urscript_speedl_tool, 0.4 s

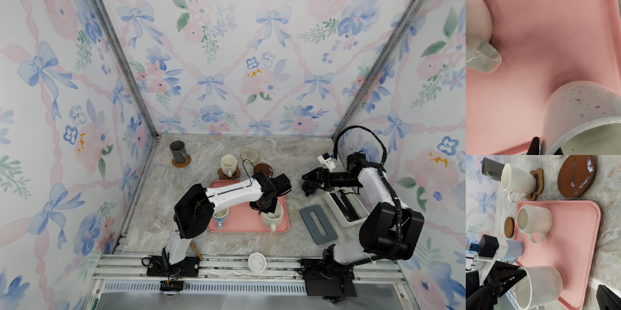R 334 703 430, -77 56 29, 62 77 15, 92. L 142 796 347, 12 98 14, 94 -7 -33, 8. Camera 902, 1 78 63, 100 -1 0

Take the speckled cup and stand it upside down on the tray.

speedl(in_tool([0.012, -0.124, 0.112, 0.51, 0.06, 0.18]), a=5) # right
rq_move(0) # right
speedl(in_tool([0.107, -0.085, -0.112, -1.05, 0.29, -0.46]), a=5) # left
rq_move(255) # left
